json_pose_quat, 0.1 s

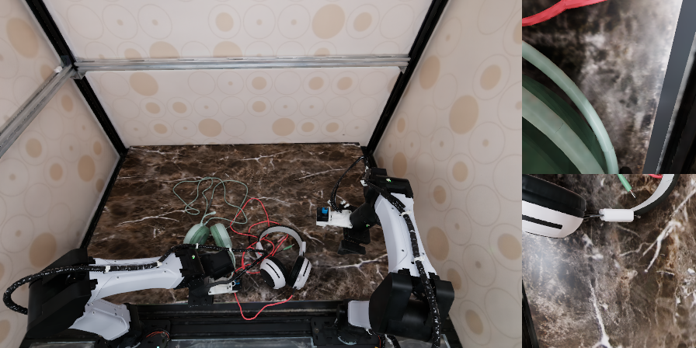R 214 -294 177, 4 30 -95, 99 -17 -1, 93. L 106 112 24, 5 2 -100, -100 -7 -6, 12. Camera -130 -54 880, 64 -1 -77, -2 -100 0
{"right": {"position": [0.214, -0.294, 0.177], "rotation": [0.102, -0.755, -0.638, -0.113], "gripper": 0.093}, "left": {"position": [0.106, 0.112, 0.024], "rotation": [0.025, -0.730, 0.683, -0.013], "gripper": 0.012}}

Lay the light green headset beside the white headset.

{"right": {"rotation": [0.103, -0.755, -0.638, -0.113], "gripper": 0.094}, "left": {"position": [0.108, 0.108, 0.022], "rotation": [0.024, -0.728, 0.685, -0.021], "gripper": 0.000}}
